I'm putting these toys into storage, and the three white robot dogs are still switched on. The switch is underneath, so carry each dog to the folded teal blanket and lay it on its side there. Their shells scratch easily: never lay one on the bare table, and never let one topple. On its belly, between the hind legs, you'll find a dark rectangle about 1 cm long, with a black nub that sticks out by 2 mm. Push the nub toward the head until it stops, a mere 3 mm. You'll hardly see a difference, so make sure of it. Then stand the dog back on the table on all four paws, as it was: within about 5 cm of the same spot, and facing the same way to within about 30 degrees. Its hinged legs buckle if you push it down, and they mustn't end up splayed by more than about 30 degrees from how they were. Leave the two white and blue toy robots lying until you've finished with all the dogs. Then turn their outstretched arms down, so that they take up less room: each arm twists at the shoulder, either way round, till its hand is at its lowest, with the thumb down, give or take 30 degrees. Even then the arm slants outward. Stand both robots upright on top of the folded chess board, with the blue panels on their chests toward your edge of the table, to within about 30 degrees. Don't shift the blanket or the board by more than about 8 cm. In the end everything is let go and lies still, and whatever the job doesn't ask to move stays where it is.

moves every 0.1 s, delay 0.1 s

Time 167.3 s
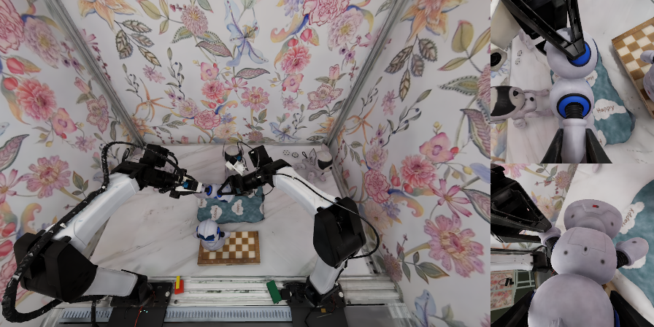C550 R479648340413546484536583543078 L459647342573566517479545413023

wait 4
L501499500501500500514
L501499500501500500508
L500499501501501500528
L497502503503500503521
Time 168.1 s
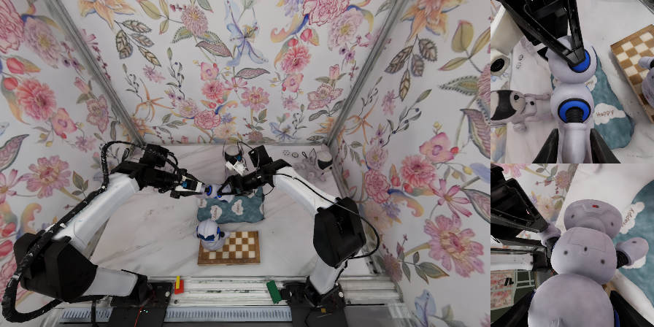C550 R479648340413546484536583543078 L461646341576563515480545413037

L491500502504501504515
L487497500505502504500
R499500501499500500490 L476487497506503504500
R499500501499501499490 L466479495506503503500
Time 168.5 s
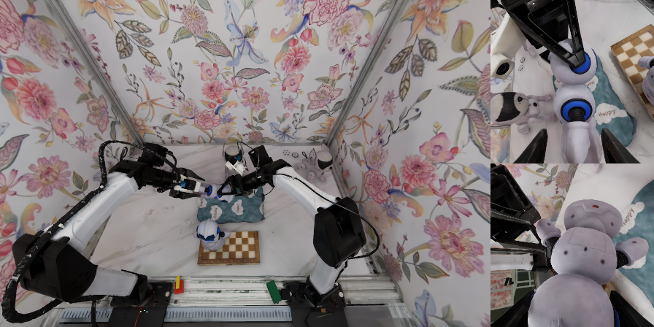C550 R479648340413546484536583543078 L459644342576563516478547415056

R504500500496504496490 L462476492503502503512
R509501498494508492490 L462477488500502503512
R522499491489514485490 L467483486497502503527
R533495483485520480490 L470490487494501502522
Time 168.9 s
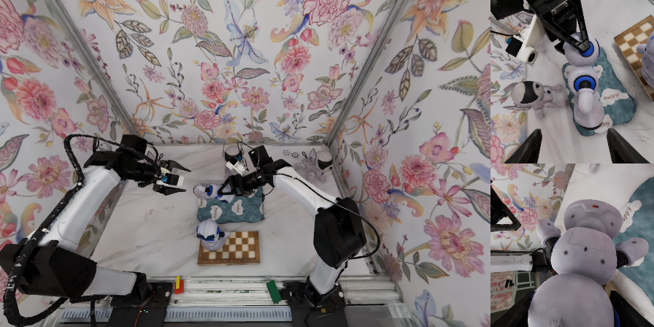C550 R481648340414549486541582539078 L446632343575562522479554419077

R543492475482523476490 L478500489490500502519
R549493472480525474490 L484505491488499501509
R551498471479526472490 L491507491490499501505
R552501470478526471490 L495507493492500501500
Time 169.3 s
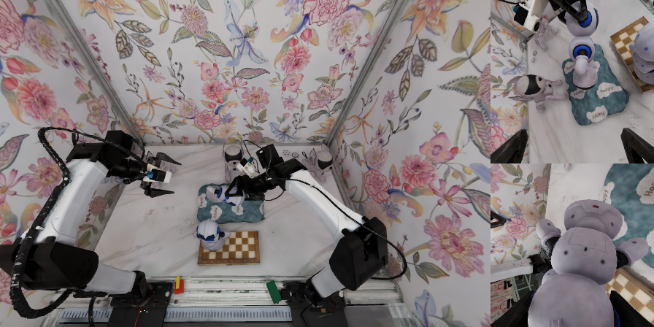C550 R492642332423564496562576520078 L441629341575564520480550416096

R551500467479524471490 L496507494494500501500
R550496465480523472490 L497507496496500501500
R543495459482518473490 L497507498496500501500
R537497453481513475490 L497508498497500502500
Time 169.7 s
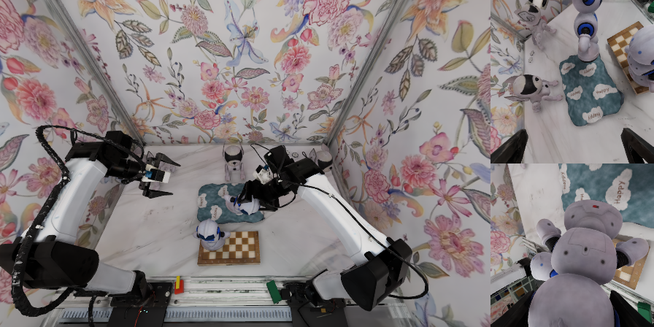C550 R505640322439579498579561495078 L441629340575564518480548415096

R523505448481504477490 L497507498497500501500
R512512444480496480490 L497506499
R499518449481489482490 L498505499
R492521455482486484490 L499505499
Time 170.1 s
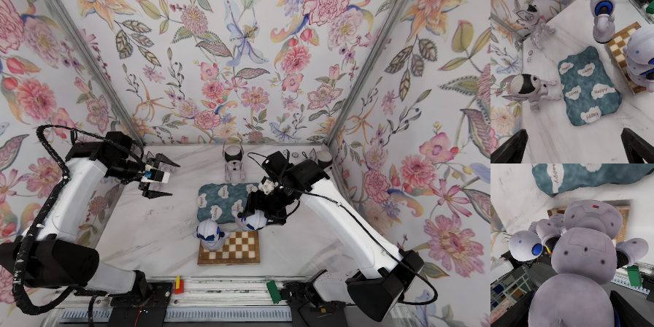C550 R507640309450585486587549490078 L440630340575564517480547414096

R491525470482488484490 L499504499
R491528481482491483490 L499503499
R496525490484496484490 L499502500
R499521493486498485490
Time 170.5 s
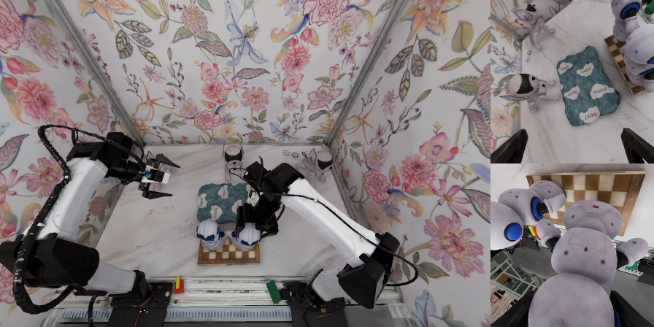C550 R501647301462587468592539496078 L440631340575564517480546414096

R503515494489500487490
R505511494490500488490
R507507492491500489490
R508505491492500490490
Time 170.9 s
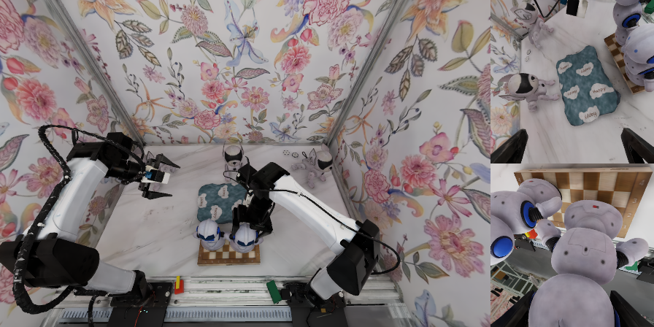C550 R499651302467587463594534496078 L440631340574565517480546414096

R509504491492500490490
R509504490493501490490
R509504490493501490490
R509504491493501490490
R510504492493501491490
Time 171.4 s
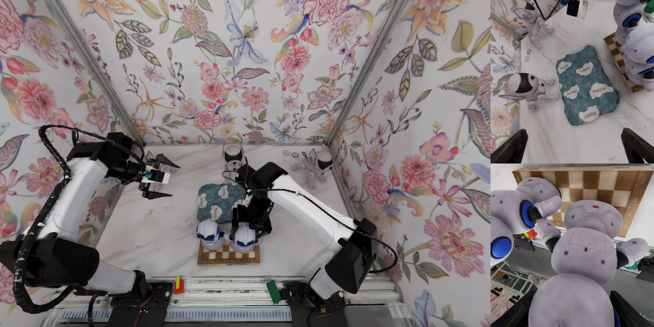C550 R499651301468587461594533496078 L440631340574565517479546413096

R510503493495501492490
R509501494497500494490
R507500496498500496490
R504500498
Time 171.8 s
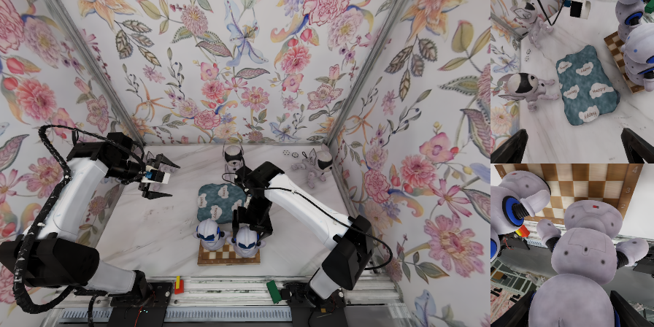C550 R500652300473587458596527494078 L440631340574565517479546413096

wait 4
R500501499
R500502499
R499506498
R498510497
R498513497
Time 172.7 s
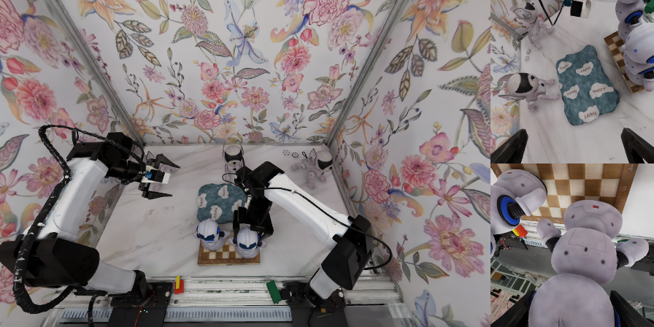C550 R501652300474587457596526494078 L440631340574565517479546413096

R498516498
R497515500
R496514502
R496510502
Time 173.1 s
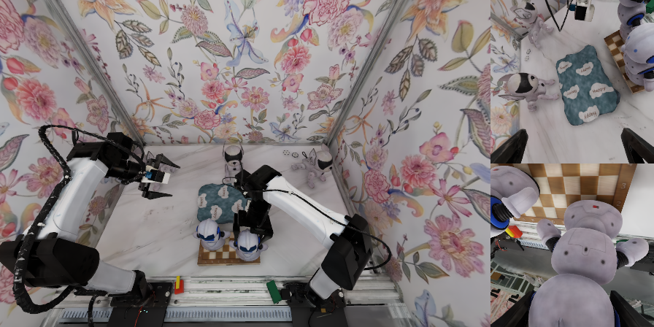C550 R501656299476586456597524494078 L440631340574565517479546413096

R497508502
R497506501
R498505501
R498504500
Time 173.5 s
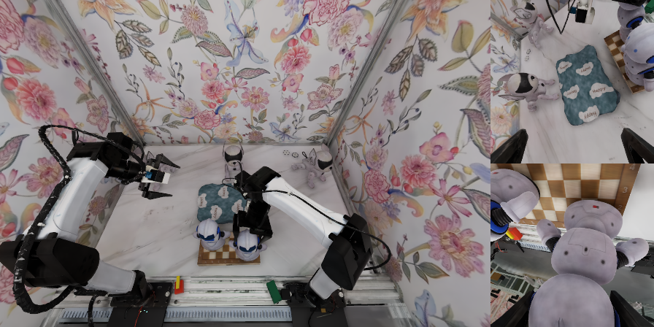C550 R501657299475587456597525494078 L440631340574565517479546413096

R498504500
R498503500
R499501500501500502514
R499501500501500502512
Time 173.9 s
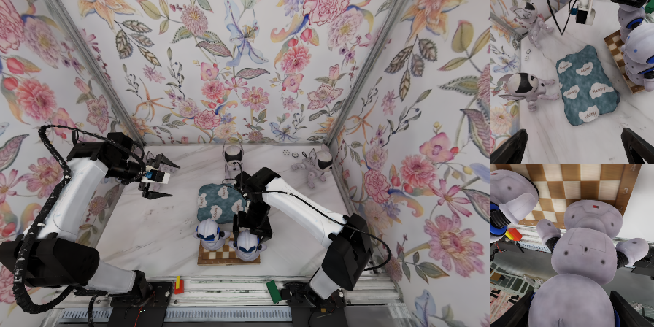C550 R501658299475587457597525494078 L440631340574565517479546413096

R499498504501499502518
R501494507502498502508
R504485514504497503505
R507478522506496504500
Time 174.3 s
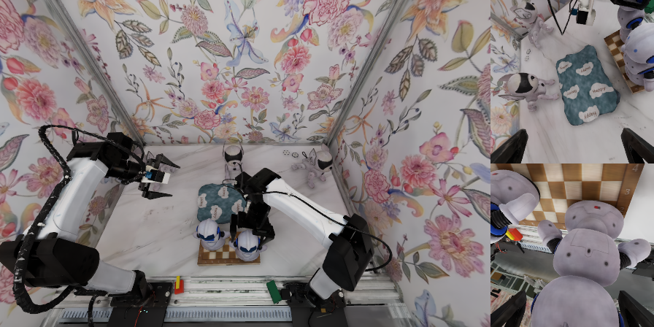C550 R500657299474586457596527495095 L440631340574565517479546413096

R510472528510497506500
R513473530512497507500
R515476528513498506500
R515474527514499506500
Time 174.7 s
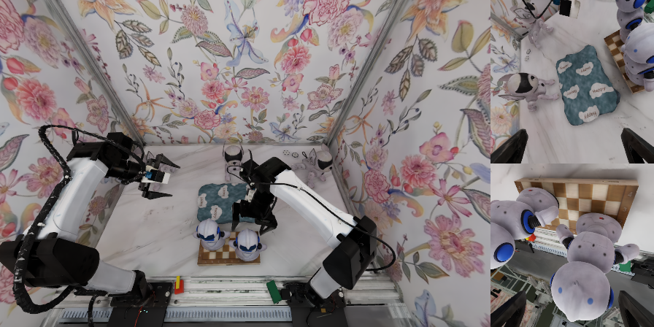C550 R502650307466587465594535497095 L440631340574565517479546413096

R512477522512499505500
R510480517510500503500
R508488510507500501500
R507494506505499500500
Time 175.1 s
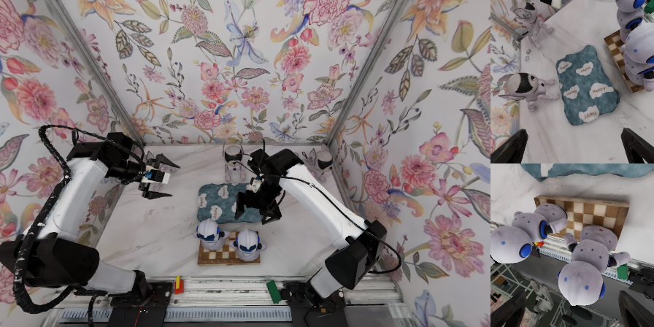C550 R503644312461588473591541499095 L440631340574565517479546413096

R506496505504499499500
R506496505504499499500
R506496506504499499500
R506496506504499499500
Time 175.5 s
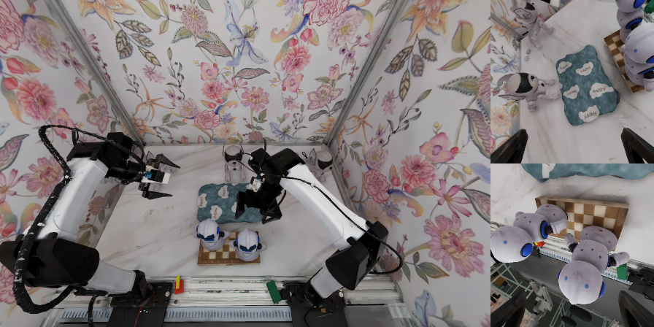C550 R504643313461588474591541500095 L440631340574565517479546413096

R505496505503500500500
R503497503
R502499501
hold
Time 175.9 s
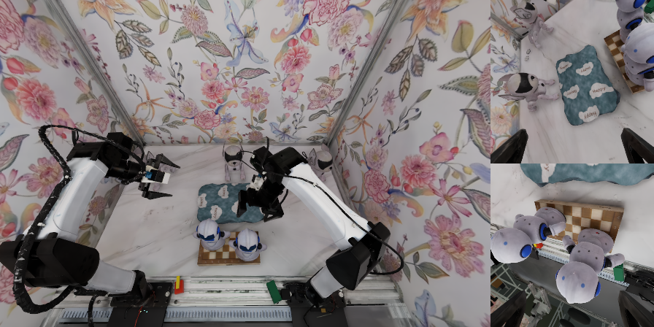C550 R505642314461589476591540501095 L440631340574565517479546413096

hold
hold
hold
hold
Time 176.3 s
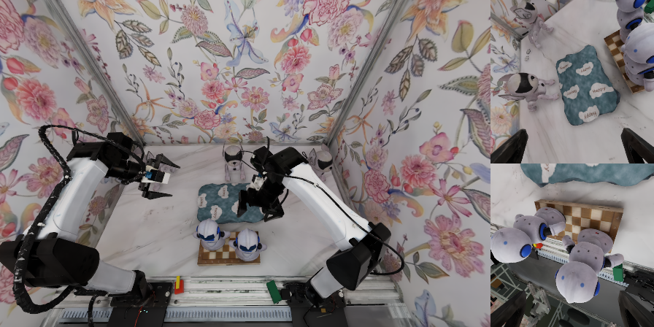C550 R505642314461589477591540501095 L440631340574565517479546413096

hold
hold
hold
hold
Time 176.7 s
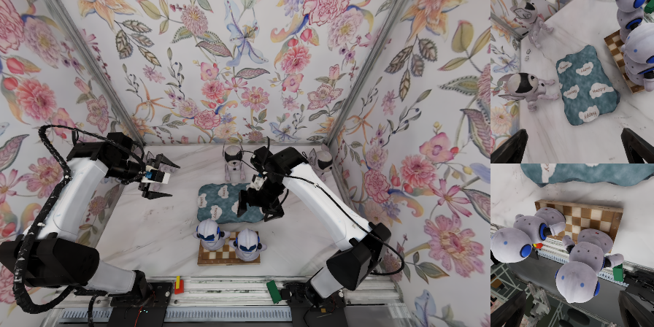C550 R505642314461589477591540501095 L440631340574565517479546413096

hold
hold
hold
hold
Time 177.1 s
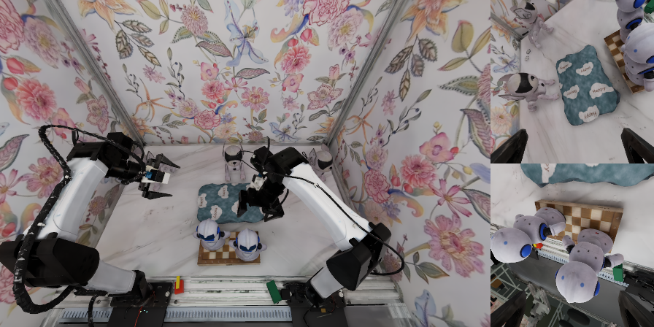C550 R505642314461589477591540501095 L440631340574565517479546413096

done
